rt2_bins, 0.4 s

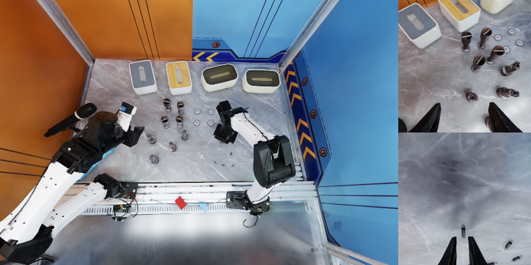R 282 -171 27, -10 4 -99, -34 -94 0, 16. L 242 205 214, 66 -24 -71, -34 -94 0, 59. Camera 15 -35 849, 34 -2 -94, 9 -99 5

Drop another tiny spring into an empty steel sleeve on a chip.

0 128 128 122 128 128 128 211 128 128 128 128 128 128 91
